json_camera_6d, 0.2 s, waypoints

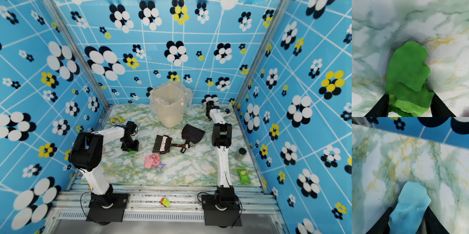R 367 39 1090, 66 34 67, 26 74 -62, 47. L -299 234 933, 1 65 76, 100 0 -1, 57. Camera 874, -1 -65 -76
{"right": {"position": [0.367, 0.039, 1.090], "rotation": [0.706, -0.585, -0.400, 0.259, 0.738, -0.623], "gripper": 0.047}, "left": {"position": [-0.299, 0.234, 0.933], "rotation": [0.003, -0.758, 0.652, 1.000, -0.003, -0.008], "gripper": 0.057}}

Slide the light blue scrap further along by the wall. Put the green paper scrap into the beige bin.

{"right": {"position": [0.367, 0.047, 1.091], "rotation": [0.718, -0.584, -0.379, 0.259, 0.729, -0.633], "gripper": 0.041}, "left": {"position": [-0.300, 0.237, 0.934], "rotation": [0.001, -0.753, 0.658, 1.000, -0.005, -0.007], "gripper": 0.053}}
